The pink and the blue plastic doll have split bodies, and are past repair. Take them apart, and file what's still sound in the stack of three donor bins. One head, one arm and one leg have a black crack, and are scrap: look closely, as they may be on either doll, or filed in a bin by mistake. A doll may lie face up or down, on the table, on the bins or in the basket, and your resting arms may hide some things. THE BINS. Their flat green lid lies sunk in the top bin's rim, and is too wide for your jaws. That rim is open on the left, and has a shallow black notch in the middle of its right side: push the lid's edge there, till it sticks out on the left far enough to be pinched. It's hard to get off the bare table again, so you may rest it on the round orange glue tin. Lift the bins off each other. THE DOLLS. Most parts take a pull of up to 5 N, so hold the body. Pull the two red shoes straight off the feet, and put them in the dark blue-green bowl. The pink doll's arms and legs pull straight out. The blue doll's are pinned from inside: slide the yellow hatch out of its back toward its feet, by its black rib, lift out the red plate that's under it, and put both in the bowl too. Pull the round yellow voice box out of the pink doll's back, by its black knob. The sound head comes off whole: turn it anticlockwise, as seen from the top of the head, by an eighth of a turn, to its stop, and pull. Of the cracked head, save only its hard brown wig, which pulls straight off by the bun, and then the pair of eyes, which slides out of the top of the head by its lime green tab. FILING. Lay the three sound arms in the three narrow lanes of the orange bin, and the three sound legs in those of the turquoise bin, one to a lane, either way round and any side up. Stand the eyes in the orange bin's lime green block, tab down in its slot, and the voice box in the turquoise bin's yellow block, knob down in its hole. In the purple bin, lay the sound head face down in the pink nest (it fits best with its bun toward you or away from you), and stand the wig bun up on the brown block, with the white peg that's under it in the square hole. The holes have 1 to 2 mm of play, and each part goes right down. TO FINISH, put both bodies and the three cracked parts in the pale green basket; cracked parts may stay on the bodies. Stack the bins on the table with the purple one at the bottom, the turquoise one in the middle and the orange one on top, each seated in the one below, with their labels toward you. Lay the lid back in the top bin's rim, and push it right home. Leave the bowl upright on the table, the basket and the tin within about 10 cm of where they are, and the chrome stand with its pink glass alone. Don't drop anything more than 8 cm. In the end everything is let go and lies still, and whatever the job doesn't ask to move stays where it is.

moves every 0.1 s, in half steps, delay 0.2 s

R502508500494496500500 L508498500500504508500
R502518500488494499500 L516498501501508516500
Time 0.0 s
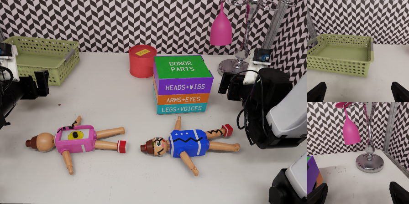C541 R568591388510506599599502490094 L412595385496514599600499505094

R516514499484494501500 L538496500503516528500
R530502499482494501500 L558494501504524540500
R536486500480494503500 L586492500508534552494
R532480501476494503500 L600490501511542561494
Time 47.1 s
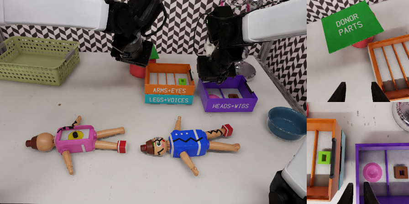C541 R545603394497586551600500505017 L490589399501575566599510488036

L521566473466480494500
L513568475472486499500
L505562474478494505500
L505552480484498507500
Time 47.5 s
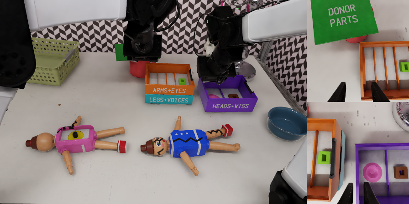C541 R545603394497586551600500505017 L494591399501582557600499501036

L507542486490500508500
L507538488492502506500
L507538488492502508500
L507538488492502508500
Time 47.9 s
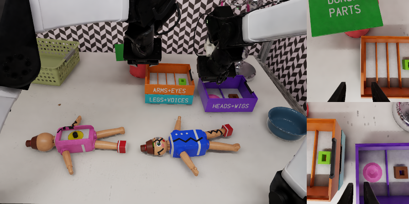C541 R545603394497586551600500505017 L494593398500584554600498503036

L504536490492502508500
L502526492494502506500
L500508498
L500496500
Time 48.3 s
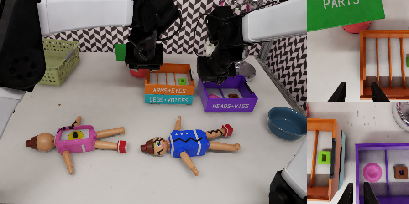C541 R545603394497586551600500505017 L495598396498586551600502502036

L500492502
L500494502
L500494502
L500496502
L500496502
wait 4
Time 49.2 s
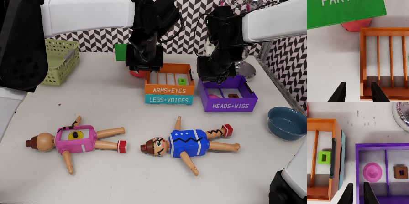C541 R545603394497586551600500505017 L495598396498586551600502501036

L508500510502502498500
L517502519
L517520529
L509544530
L499564524496502504500
L497564526
L493552526
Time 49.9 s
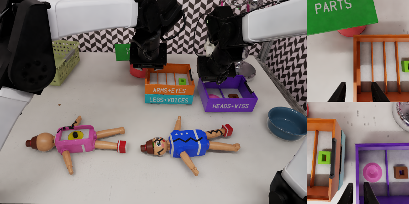C541 R545603394497586551600500505017 L498600399500586552600500500036

L491546522498500502500
L495538514
L498532508
L500524506
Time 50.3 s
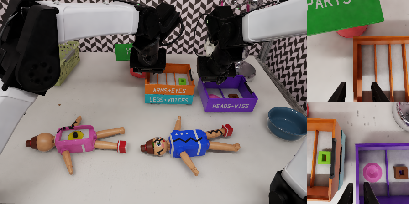C541 R545603394497586551600500505017 L498604402499586552600500500036

L500518506
L498518506
L498518506
L498518506
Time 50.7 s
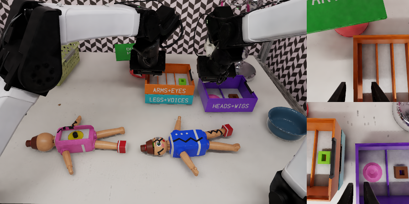C541 R545603394497586551600500505017 L498605402499586551600501500036

L496518502
L496516500
L496508498
hold
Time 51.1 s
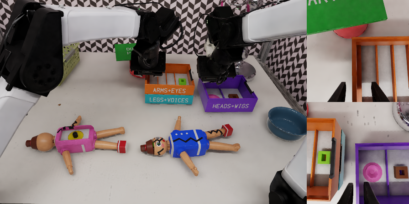C541 R545603394497586551600500505017 L498607403499586551600501500036

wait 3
L496496502
L492496504
L492496504
L496494502
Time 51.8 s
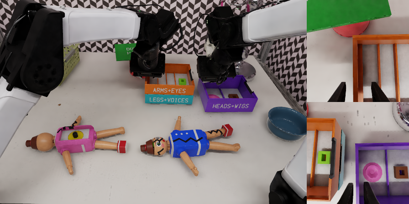C541 R545603394497586551600500505017 L497608403499586551600501500036

L500490500502500500465
L502490500502500500465
L502490500502500500487
L500490498502500500495
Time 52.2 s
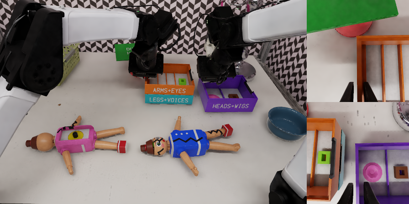C541 R545603394497586551600500505017 L496608404499586550600501500006

L500490498502500500495
L500490498502500500495
L498490500
L498492500
L498492500
L498492500
L498492500
L498492500
L498492500
L498492500
L498492502
L496492502
L498494500
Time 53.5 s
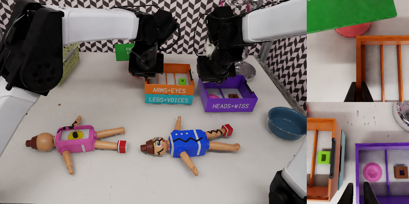C541 R545603394497586551600500505017 L496608404499586551600501501006

L498494500
L498494500
L498494502
L498494500
L500496500
L500496500
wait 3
R502492498 L498494498500500502495
R504486496498500498500 L496492496498500502495
R526474505500506500500 L496482496
R545462516504512500500 L500474498
R569474519504520500500 L502466500
R579488520504522500500 L508462502
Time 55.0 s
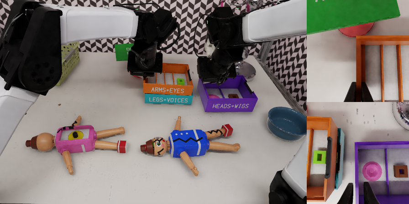C541 R547603394498587550600500503017 L494606403496587550600504501006

R563498513502516500500 L516458509502502492495
R544504508502512500500 L519456513504502490495
R520504503 L510454508507502488495
R510504500 L500462502507502488495
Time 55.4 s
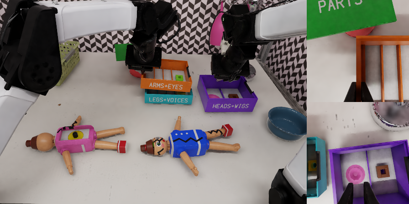C541 R558603396504586551600501492017 L494599403495586550600505501006

R506500502 L475470483502500490495
R506498502 L459462476507500488495
R506498502 L439462473509500484495
R506498502 L429464475511500482495
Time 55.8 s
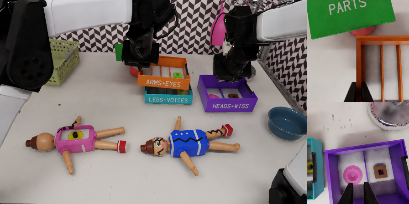C541 R558603396504586551600500492017 L488597397493587548600508500006

R506498502 L427476475511500482495
R504498502 L431490477511502480495
L433508479511502482495
L433520483509502482495
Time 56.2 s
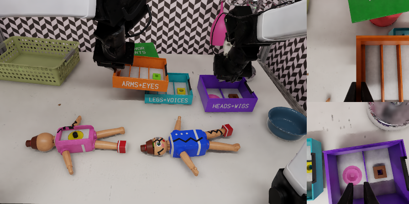C541 R559603396504586551600501491017 L470593389492587549600508503006

L440532495509502482495
L450540508509502482495
L477544527511502482495
L500544540511504482495
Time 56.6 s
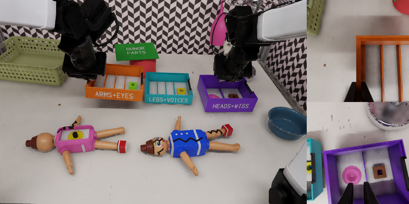C541 R559604396504586551600500491017 L452599382490587548599508506006

L522544543513506483495
L528552537511506482495
L529564527505506484495
L527572521501504488495
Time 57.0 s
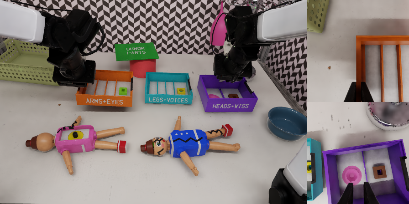C541 R559604396504586551600500491017 L449605383491585551600506507006

L525560519501504488495
L525548517501504488495
L525532519503504486495
L525524521503504486495
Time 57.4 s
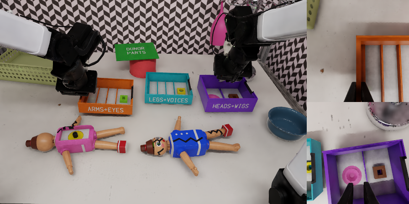C541 R559604396504586551600500491017 L448613383491586550600507506006

L525522519501504488495
L523524517499504488495
L523524515499504488495
L523524515499502488495
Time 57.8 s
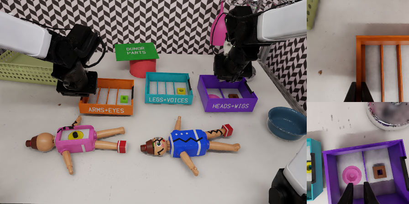C541 R559604396504586551600500491017 L449613383492586551600506506006

L519518515500502490514
L515506513502502492512
L510496510502500494509
hold
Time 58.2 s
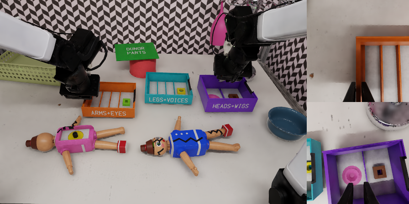C541 R559603396504586551600500491017 L451616385496586551600502504018

hold
L500502496
L498504494
L498504494
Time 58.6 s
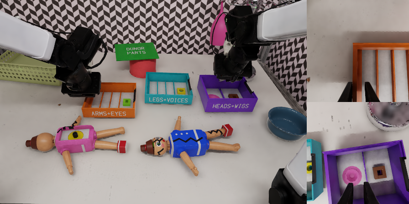C541 R559603396504586551600501491017 L452615386498585552600500505018

L498506494
L498506494
L498504494
L498504494
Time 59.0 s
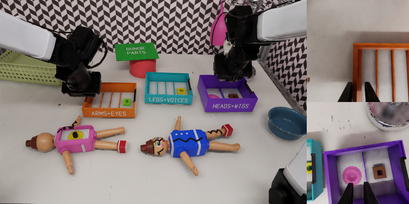C541 R559603396504586551600501491017 L452615386497586551600500505018

L498502496
hold
hold
hold
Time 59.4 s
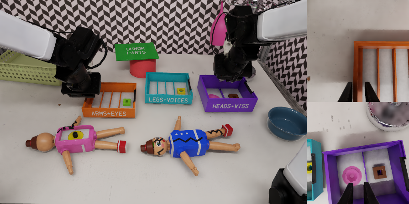C541 R559603396504586551600501491017 L451616385497586550600501505018

R492494498500494500500 L496494494498500502500
R486488495502488502500 L493490488496500504500
R465478486506474506500 L494466494
R443468475510460508500 L498440502502500500500
R416464456513442513508 L502430510506500498500
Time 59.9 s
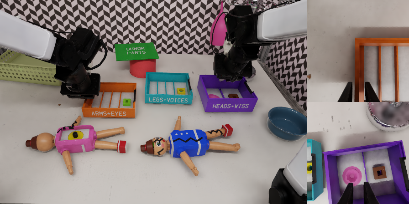C541 R558603396503586551600501493017 L451616384496588548600502505018

R399464439517430515508 L502434506508500496500
R379476426519420517515 L500452500506500498500
R369484422521414517511 L498468498
R365490420521412519516 L498474498
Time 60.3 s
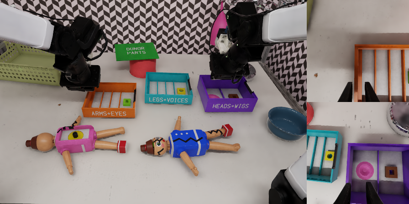C541 R547598390483582555598507519029 L451609386496587549600502505018

R365488420523410519511 L498476500506500498500
R365488420525410521517 L498474502506500498500
R366488418527410523512 L498474504508500498500
R366490416527412523516 L500476504506500498500
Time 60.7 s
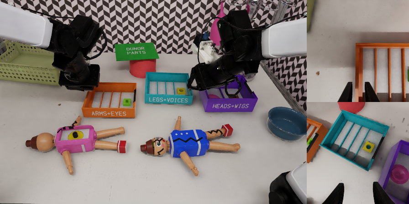C541 R528599379456576548582512557050 L451609385496588548600502505018

R366492414527412523511 L500484502
R366496412527412523516 L500494502
R366504410525412523511
R368520408519416521516
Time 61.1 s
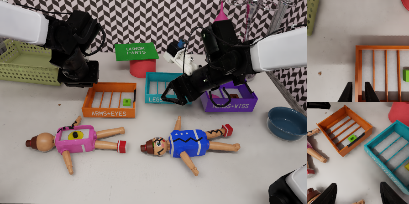C541 R509598368432566533551510585071 L451606385497586550600501505018

R372524406517418521511
R376522414517426519509
R379516424517432521500
R390506443515446521500
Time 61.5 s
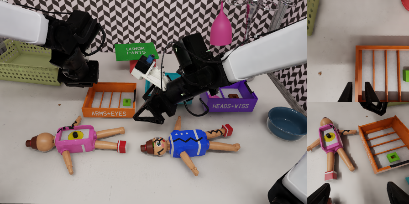C541 R489605355421561507514508599088 L451606385497586550600501505017

R404506454513458519500
R434502463507470514500
R455500470506478510500
R475494479504484510500
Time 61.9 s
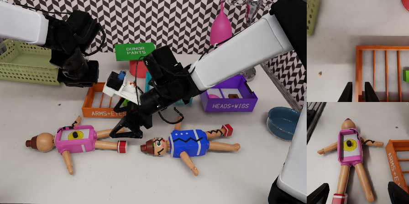C541 R474609348418557492493504600089 L451606386497586551600501505017

R485492481504488508500
R489492481502488508500
R491494480500490506500
R491494480500490506500
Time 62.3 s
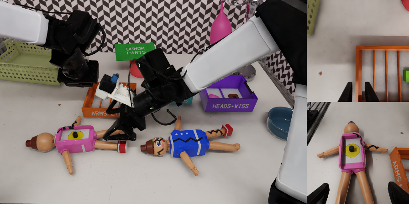C541 R472609348417556492491502600089 L451606386497586551600501505017

R491496480500490506500
R493498482500490504500
R499500486500492502500
R500502492
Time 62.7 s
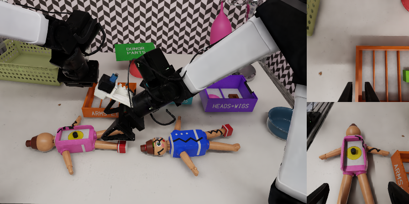C541 R471608347417554489488502599089 L451606386497586551600501505017

R502502496
R502504498
R502504498
R502504498
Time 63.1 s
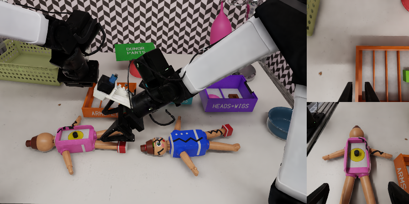C541 R471608346416553488486501599089 L451606386497586551600501505017

R502504498
R502504498
R502504498
R502504498
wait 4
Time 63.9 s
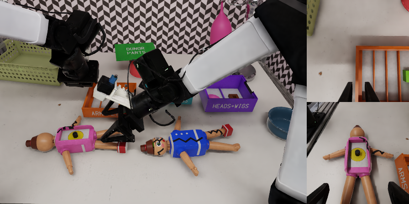C541 R471609345417554487486502599089 L451606386497586551600501505017

R490508500
R476512499502500502500
R462522498
R450520504
R446514510506504504500
R443506515506506506500
R445504518506506506500
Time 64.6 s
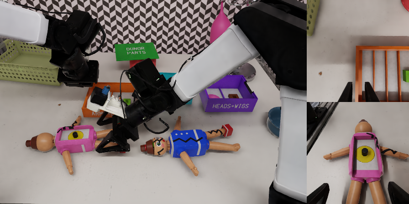C541 R466616342419556483482505598089 L451606386497586551600501505017

R449506516506506506500
R459504516506506506500
R467498517506506506500
R475490519506506506500
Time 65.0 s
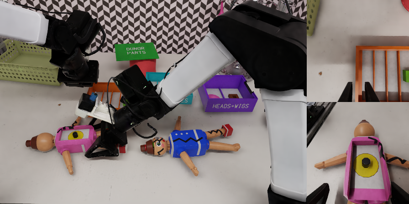C541 R459620341419555482482504598089 L451606386497586551600501505017

R481486519506506506500
R483484519506506506500
R487486517506506504500
R487486517504506504500
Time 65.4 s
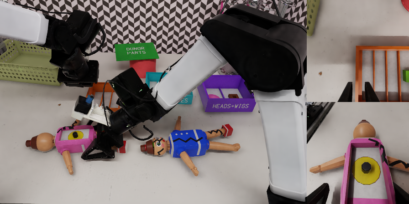C541 R458620341418555483482504598089 L451606386497586551600501505017

R487486515504506504500
R489488514504504504500
R494494510
R496498504
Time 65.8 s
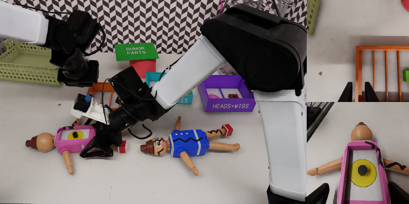C541 R457619342417554485484503599090 L451606386497586551600501505017

hold
hold
hold
hold
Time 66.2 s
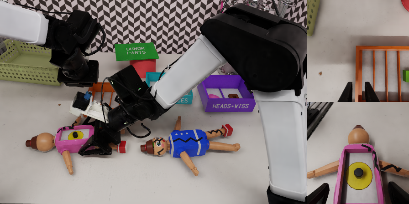C541 R456618343417554486484502599090 L451606386497586551600501505017

R500500500500500500460
R500500500500500500460
R500500500500500500460
R502500498500500500460
R502500498500500500460
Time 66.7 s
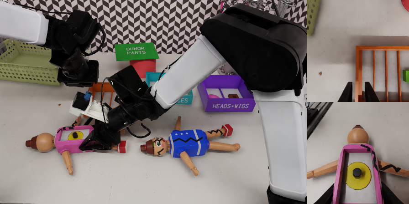C541 R456618343417554486485502599060 L451606386497586551600501505017

R502500498500500500460
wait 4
R504496496498500498490
R506492494496500496490
R504476496 L498502498
R504460498 L498502496498500502500
R510440510498508498490 L497498486494504504500
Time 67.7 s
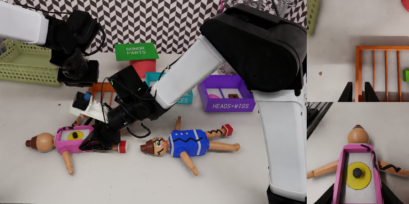C541 R456618343417554486485502599060 L451606386497586551600501505017

R513422521500516500490 L495494478490506504500
R532412541504532504490 L496474464484516505500
R547404562508546508490 L498454452478524505500
R574402581509562512490 L507424436474538503510
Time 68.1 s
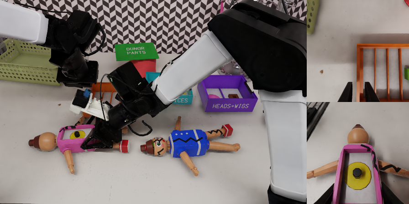C541 R459616344420559489491506599060 L451606384496588547600503503017

R593402604511574515490 L512404420470546503510
R605404621515584517490 L536402414470554501513
R604402633519588519490 L556414412470556501508
R600406629523586519490 L592460416470552501510
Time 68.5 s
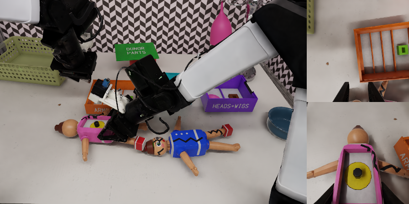C541 R475613352424564513523507597060 L453592379502592539599504485030

R596408624525580519490 L616498423472548503507
R579410608525568519490 L611540441474534505505
R567410601527560519490 L592560456476522507500
R544412584527546519490 L555546472484510505500
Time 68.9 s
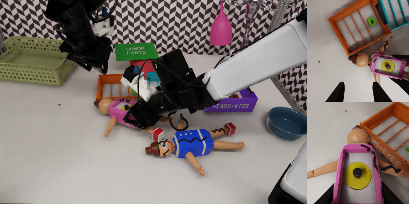C541 R491611364436566540557505582060 L471586370511595529592502460041

R529414567527534519490 L537526484490504502500
R515414557527524519490 L519508489
R510414550527518519490 L510502490
R506414548529516519490 L504502490
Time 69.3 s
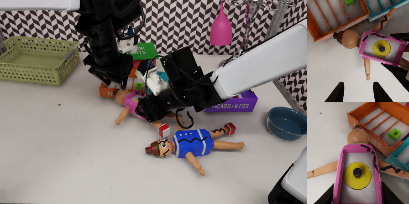C541 R497611369444566549568504573060 L478592368509597523589502455041

R504414548529514519490 L504504490
R504414548529514519490 L504504490
R502412548529512519490 L504504490
R500416546527512519490 L502504492
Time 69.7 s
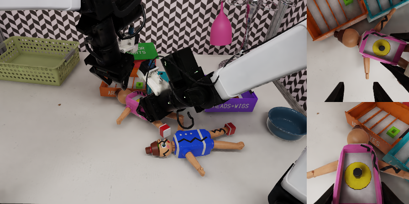C541 R497610369444566550569504572060 L478592368509597523589502455041

R496428542525510517490 L502502494
R492444536521506513490
R487464519514500511490
R478482499506492506490
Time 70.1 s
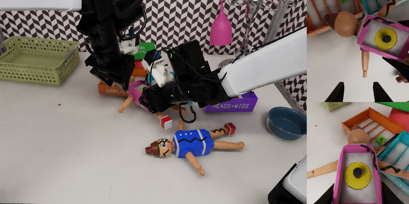C541 R500602375446558561575500566060 L479592367510597521589501455041

R476492491500490504490
R480496491500490502490
R484498491498492502490
R486498493498492502490
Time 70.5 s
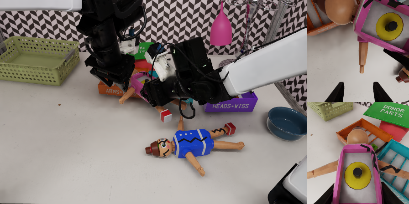C541 R500600377445555563575500566060 L479592367510597521589501455041

R488500495
R492502496
R498506498
R500510498
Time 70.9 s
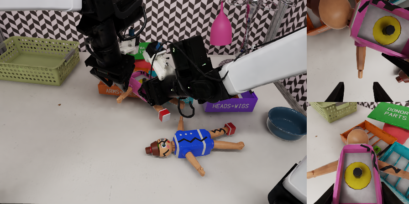C541 R498599376442554561573501568060 L479592367510597521589501455041

R502510498
R504508500
R504508500
R504508500
R502508500
R502508500
R504508500 L508508510504502494500
R502506500 L517516519507504488500
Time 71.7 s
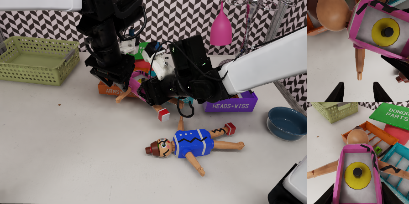C541 R498599376442554561573501568060 L479592367510597521589501455041

R502504500 L517532521504504490500
R502504500 L513546519502504494500
L507550514
L503554512
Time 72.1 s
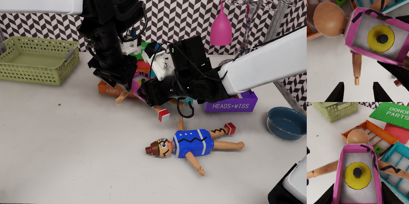C541 R498599376442554561573501569060 L481595368514596523589498454041

L500544508500502500500
L500534510
L498522508
L496516506
